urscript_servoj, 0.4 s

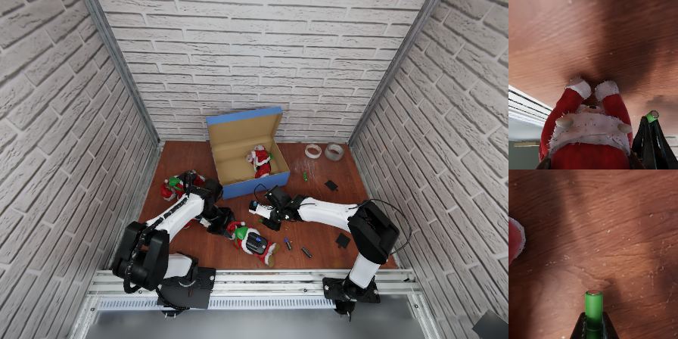R joints 51 104 63 -25 -11 -24, 234 25 42, 10 41 -91, 97 -24 0, 13. L joints -15 74 43 -58 35 -91, 163 161 91, -13 -56 -82, 97 -24 0, 47. Camera -135 83 886, 61 1 -79, 7 -100 4
servoj([0.8841, 1.8180, 1.0930, -0.4336, -0.1897, -0.4130]) # right
rq_move(219) # right
servoj([-0.2563, 1.2984, 0.7568, -1.0073, 0.6037, -1.5951]) # left
rq_move(128) # left

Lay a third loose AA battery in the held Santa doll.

servoj([0.8834, 1.8070, 1.0917, -0.4311, -0.1950, -0.4118]) # right
rq_move(230) # right
rq_move(138) # left
